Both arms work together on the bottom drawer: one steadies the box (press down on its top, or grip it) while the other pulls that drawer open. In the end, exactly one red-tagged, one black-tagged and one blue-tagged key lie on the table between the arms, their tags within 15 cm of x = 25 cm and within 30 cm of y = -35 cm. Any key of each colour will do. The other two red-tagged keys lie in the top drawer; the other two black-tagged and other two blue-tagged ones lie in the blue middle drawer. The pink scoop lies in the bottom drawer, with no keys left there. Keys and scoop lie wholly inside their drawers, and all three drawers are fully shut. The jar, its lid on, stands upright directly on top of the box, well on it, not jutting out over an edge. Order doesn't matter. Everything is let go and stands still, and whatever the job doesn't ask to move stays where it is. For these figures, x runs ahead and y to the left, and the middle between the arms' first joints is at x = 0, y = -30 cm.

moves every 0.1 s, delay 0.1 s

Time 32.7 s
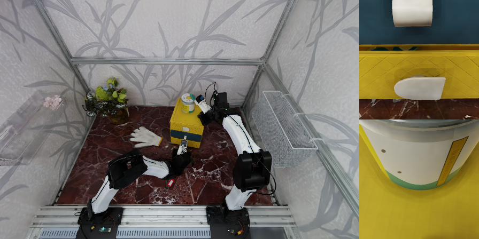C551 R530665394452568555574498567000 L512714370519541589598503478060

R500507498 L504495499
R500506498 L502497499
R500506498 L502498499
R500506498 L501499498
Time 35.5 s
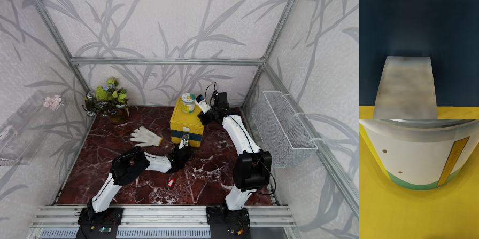C551 R530665394452568555574498567000 L515712379519539590598501479036

R500507497 L499499493
R500507497 L497499484
R500506498 L494500471
R500506498 L491500458
R500506498 L487500448
R501505499 L486500443
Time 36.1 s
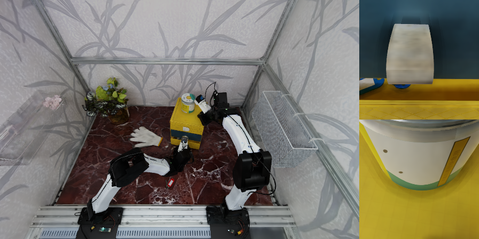C551 R530664394452568555574498567000 L513712373520538590598501478036

R501505499 L485501440
R501505499 L485501439
R500505499 L485501439
R500505498 L485501439
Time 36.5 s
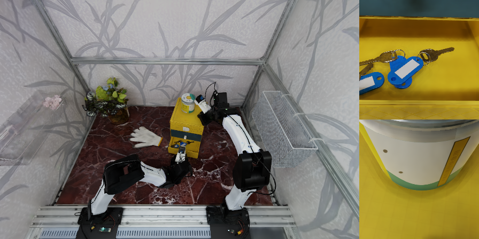C551 R530665394452568555574498567000 L510712355520538590598501478036

R501505499 L486501445
R501506499 L487501450
R501505499 L489500466
R500506498 L491500478
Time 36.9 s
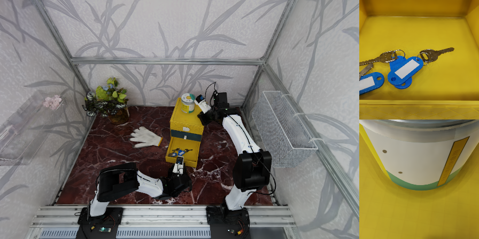C551 R530664394452568555574498567000 L507712343519538590598501479036

R501494498 L493500486
R501482498 L494500488
R501474498 L494500488
R501467497 L494500488
